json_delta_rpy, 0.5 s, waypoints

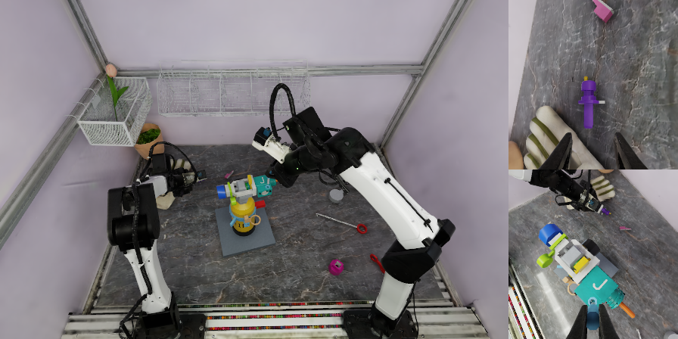R 315 13 346, 34 54 -77, 84 -54 -1, 13. L 507 313 52, 59 -30 -75, -80 -26 -53, 38. Camera -110 67 878, 63 -2 -77, -2 -100 0

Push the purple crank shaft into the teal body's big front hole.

{"right": {"rotation": {"roll": 0.0, "pitch": -0.1, "yaw": 0.0}, "grip": 0.11}, "left": {"position": {"x": 23.5, "y": -6.4, "z": -21.2}, "rotation": {"roll": 1.2, "pitch": -0.7, "yaw": 0.7}, "grip": 0.40}}
